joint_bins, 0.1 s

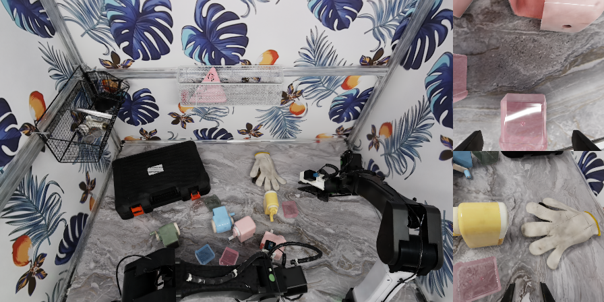R joints -8 102 68 -30 -51 -82, 406 -234 124, 38 73 -57, 92 -23 32, 21. L joints -83 106 74 -52 -19 -60, 105 -44 65, 33 -5 -94, -34 -94 -7, 76. Camera -96 56 872, 67 -1 -74, -2 -100 0

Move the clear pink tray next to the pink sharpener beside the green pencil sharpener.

128 128 128 128 128 128 55 127 127 127 129 129 128 210
